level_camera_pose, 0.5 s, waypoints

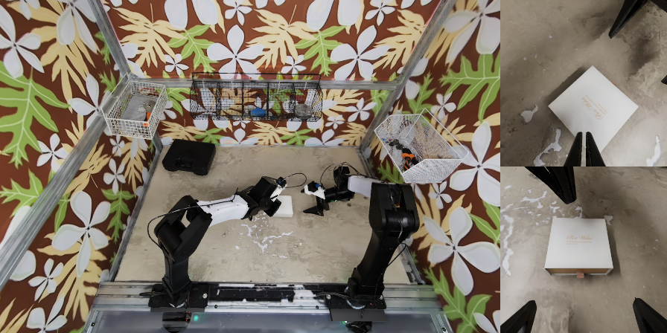R 242 820 468, -81 58 7, 5 -5 100, 94. L 106 798 452, 50 74 45, 68 -1 -73, 6. Camera 885, 0 78 63, 100 0 0
R561705367419558507505495600094 L526699363550574545568499427006

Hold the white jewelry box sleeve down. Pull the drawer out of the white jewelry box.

R559705365418556503504500600095 L526699363549574546568500427006
